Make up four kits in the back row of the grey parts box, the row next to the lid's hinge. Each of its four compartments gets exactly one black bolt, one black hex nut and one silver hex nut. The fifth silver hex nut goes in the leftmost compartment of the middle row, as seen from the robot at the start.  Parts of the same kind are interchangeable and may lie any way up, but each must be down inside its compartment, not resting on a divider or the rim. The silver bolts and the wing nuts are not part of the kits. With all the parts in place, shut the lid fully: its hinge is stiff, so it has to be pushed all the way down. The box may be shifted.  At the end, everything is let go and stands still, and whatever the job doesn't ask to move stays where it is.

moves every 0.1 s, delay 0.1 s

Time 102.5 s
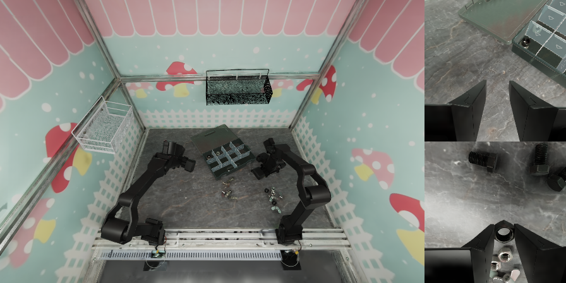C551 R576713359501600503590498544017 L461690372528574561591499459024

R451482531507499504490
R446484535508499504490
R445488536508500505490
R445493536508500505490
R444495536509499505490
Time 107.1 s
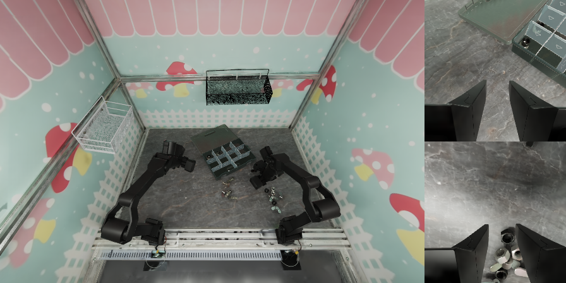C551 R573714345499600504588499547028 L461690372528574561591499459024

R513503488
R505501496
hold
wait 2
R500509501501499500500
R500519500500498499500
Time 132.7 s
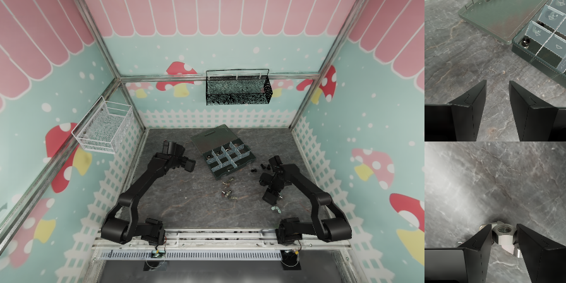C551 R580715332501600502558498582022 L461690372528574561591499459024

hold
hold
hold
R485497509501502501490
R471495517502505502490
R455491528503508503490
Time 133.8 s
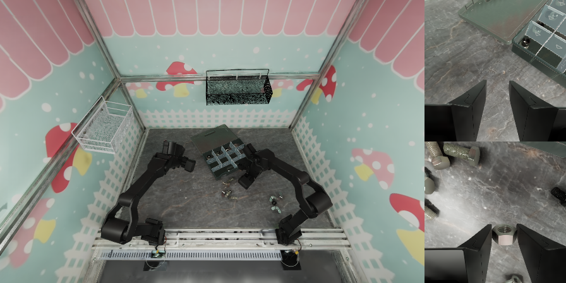C551 R549708351496600509571497570022 L461690372528574561591499459024

R441492535503510504490
R441494536503511504490
R441496535503510504490
R441497535503510504490
R447501532503509503490
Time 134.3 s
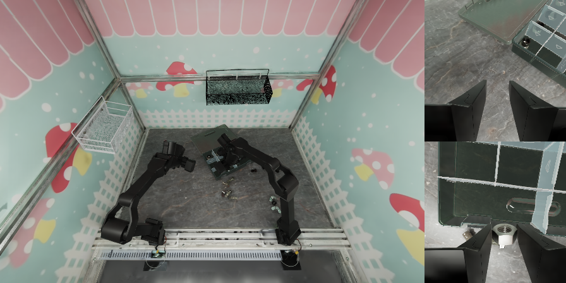C551 R519706369492598516583498556022 L461690372528574561591499459024

R452504530503509503490
R469513522502506502490
R482520514
R492526509
R495526507
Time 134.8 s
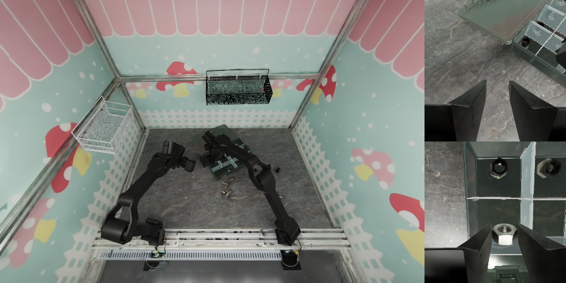C551 R502712381491598520588499547022 L461690372528574561591499459024

R498516503500500500514
R499505501500500500511
R500499501500500500510
hold
hold
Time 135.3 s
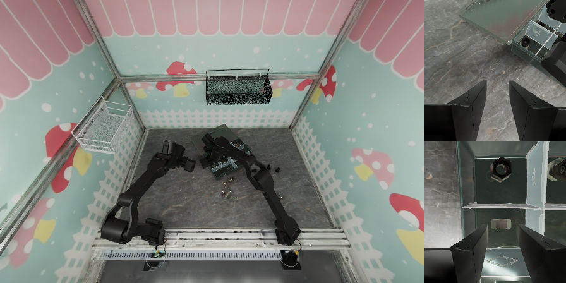C551 R501717382491598520588499547030 L461690372528574561591499459024

hold
hold
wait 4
R503485495
R507471491
R525473479499501499500
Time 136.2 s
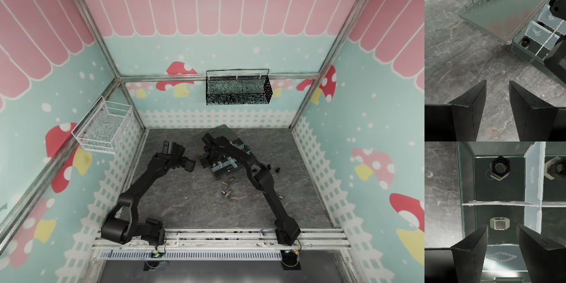C551 R502714381491598519588499547030 L461690372528574561591499459024

R540484470498502499500
R551497464496503498500
R554501463496504499500
R556504462496504498500
R556506462496503498500
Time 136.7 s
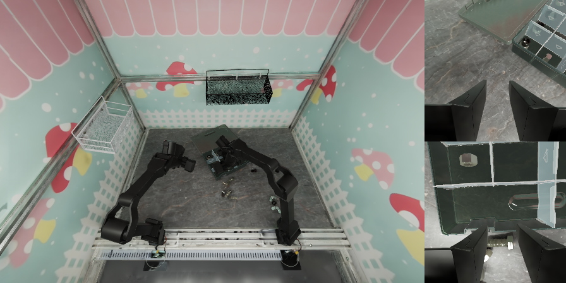C551 R524708365494599516590499543030 L461690372528574561591499459024

R555506461496503498500
R555508461496503499500
R555510462496503498500
R555510462496503498500
R555509462496504498500
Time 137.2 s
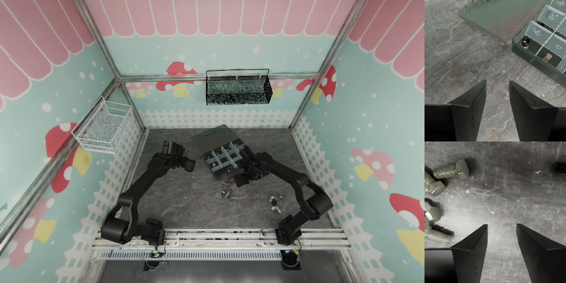C551 R552711345498600509593499538030 L461690372528574561591499459024

R556509462497504499500
R555509462497503498500
R554509462496503498500
R544507469496502498500
R534506476497502499500
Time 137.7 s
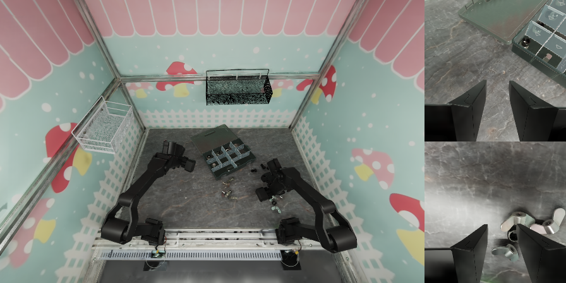C551 R579715327501600503595499532030 L461690372528574561591499459024

R516503488
R505501496
hold
hold
hold
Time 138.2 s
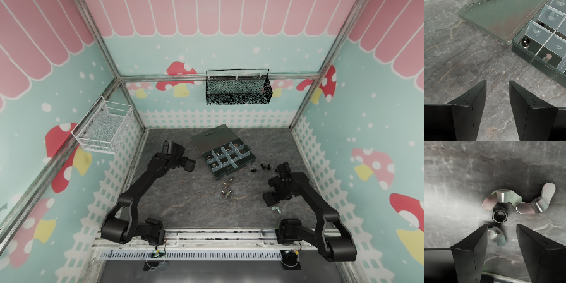C551 R585716322501600501595499531030 L461690372528574561591499459024

R500509500
R500519499500501500500
R499521499
R499517499
R499515500
R500515500
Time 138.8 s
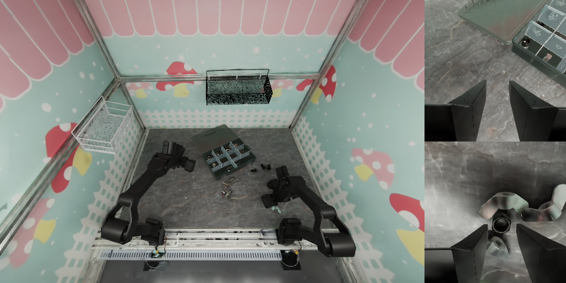C551 R585723322501600501595499530030 L461690372528574561591499459024

R500509500500500500469
R500503499500500500469
R500500499500500500481
R500500499500500500483
R500500500500500500483
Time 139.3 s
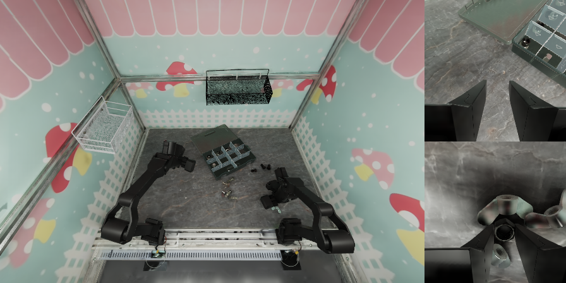C551 R585726322501600502595499530017 L461690372528574561591499459024

R500501499499500500483
R500492499
R500484500
R500472500
R501464499
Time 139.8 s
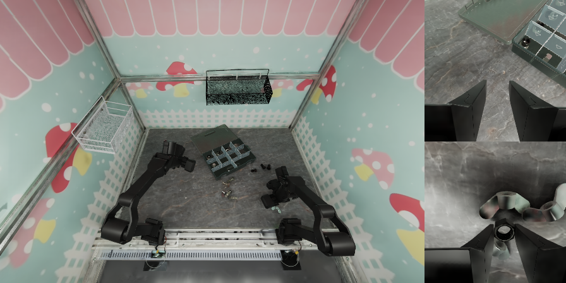C551 R585722322501600501595499530017 L461690372528574561591499459024

R500476500
R500492500
hold
hold
hold
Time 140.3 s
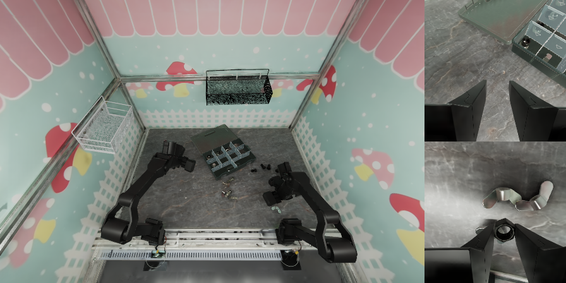C551 R585714322501600501595499530017 L461690372528574561591499459024

R493497515502499500490
R486494531504498501490
R478491550507497503490
R474490559507497504490
R471489564508497504490
R472489564508497503490
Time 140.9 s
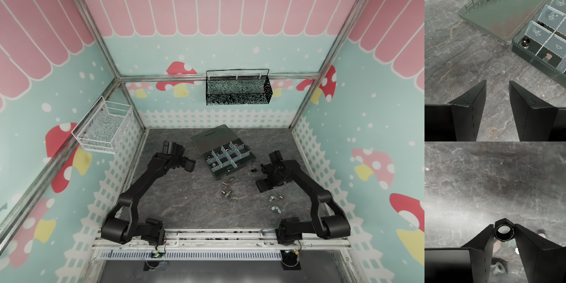C551 R576711343497599510594499534017 L461690372528574561591499459024

R472489564508497503490
R472489563507496503490
R472490563507496503490
R472492564508496503490
R471495564508496503490
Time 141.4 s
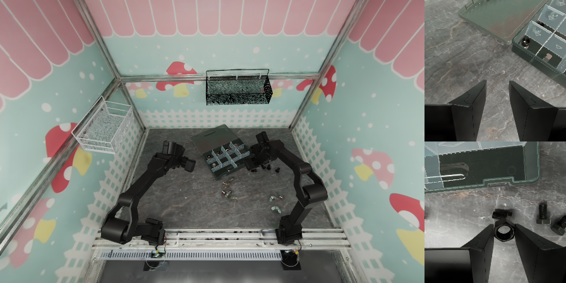C551 R562707375491597522592499540017 L461690372528574561591499459024

R471496564508496503490
R472497564507497503490
R472497564507497503490
R474500557507496503490
R477503550507496503490
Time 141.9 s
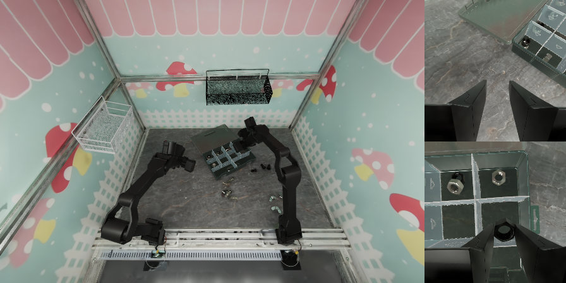C551 R548706407485593533589499545017 L461690372528574561591499459024

R484513535504498502490
R490520522
R494526512
R495526509
R497515505500500500514
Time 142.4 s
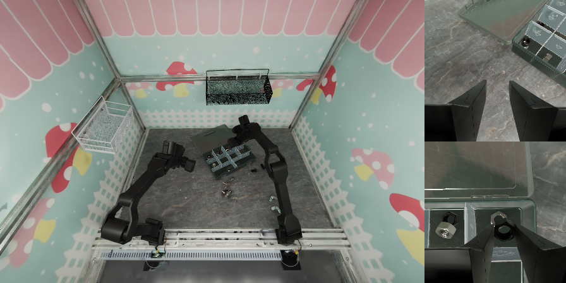C551 R542715421482591537588499547017 L461690372528574561591499459024

R500505502500500500511
R500499500500500500510
hold
hold
hold
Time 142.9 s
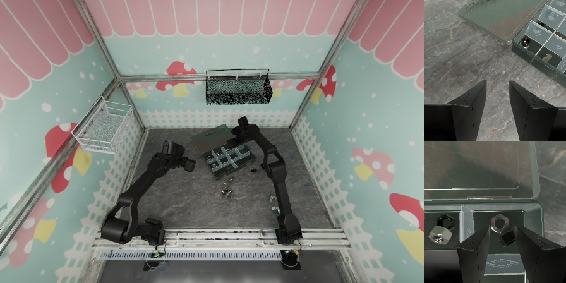C551 R541718421482591537588499547026 L461690372528574561591499459024

hold
hold
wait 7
R503487495
R506474490
R508474484500495498495
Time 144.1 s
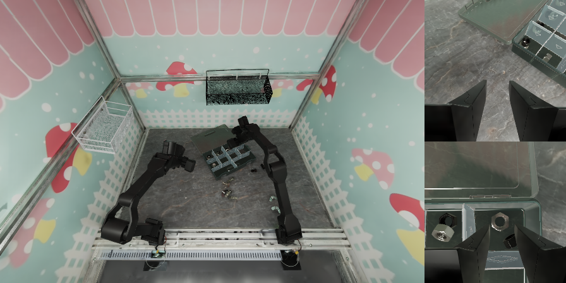C551 R542714420482591537588499547026 L461690372528574561591499459024

R510482480499490496495
R510494476497483494500
R511499473497479493500
R512502472497477492500
R511503472497477492500
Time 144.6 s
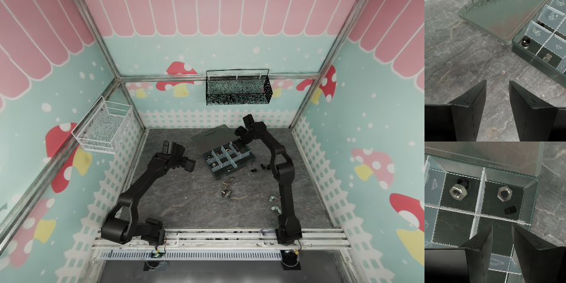C551 R547707409481594529573494568020 L461690372528574561591499459024

R511502472497478492500
R512502472497478492500
R512503472497478492500
R512503472497478492500
R512502472497478492500
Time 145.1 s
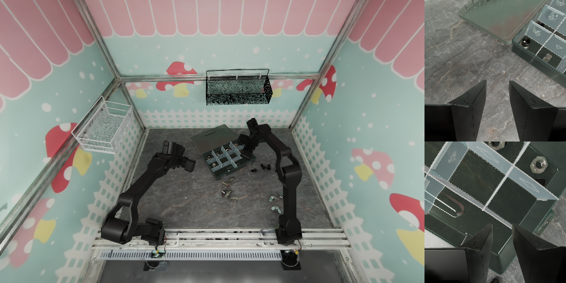C551 R553708395484597517541491591020 L461690372528574561591499459024

R513501471498477492500
R513503472498477492500
R513505471497478492500
R513507472497478492500
R512508474497478492500
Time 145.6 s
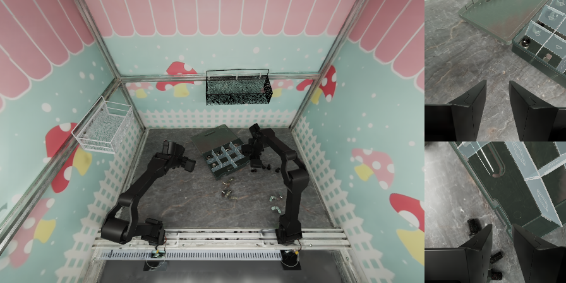C551 R559709381491599507501493600020 L461690372528574561591499459024

R510510477497478492500
R509511479497479493500
R506506488499488496500
R502502496500496499500
hold
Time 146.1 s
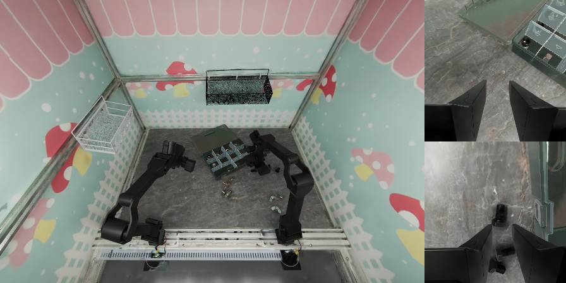C551 R563712372500600502470498595020 L461690372528574561591499459024

hold
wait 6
R500511501500503500500
R500523502500506500500
R500526502500505500500
R500522502500503500500
